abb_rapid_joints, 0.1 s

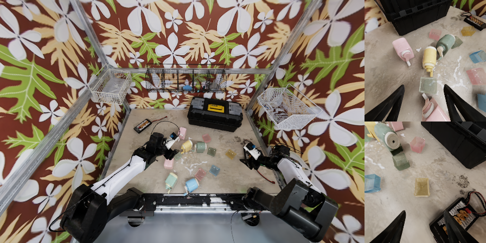R joints -38 70 36 -44 -43 -76, 234 -336 89, 52 46 -72, 68 -73 3, 71. L joints -25 69 37 -11 17 15, 282 114 127, 48 -57 -67, -75 -66 1, 74. Camera -44 63 795, 63 0 -78, 0 -100 0
T_ROB_R: MoveAbsJ [-38.1,70.0,36.0,-43.8,-43.2,-76.0], vmax, fine, tool0;
T_ROB_R: g_MoveTo 70.5;
T_ROB_L: MoveAbsJ [-25.2,69.0,37.0,-11.4,17.1,15.0], vmax, fine, tool0;
T_ROB_L: g_MoveTo 74.4;

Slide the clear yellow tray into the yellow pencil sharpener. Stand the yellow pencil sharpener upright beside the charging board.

T_ROB_R: MoveAbsJ [-38.6,70.4,34.6,-44.3,-44.7,-76.5], vmax, fine, tool0;
T_ROB_R: g_MoveTo 69.9;
T_ROB_L: MoveAbsJ [-25.6,73.3,34.2,0.2,21.1,16.5], vmax, fine, tool0;
T_ROB_L: g_MoveTo 73.4;
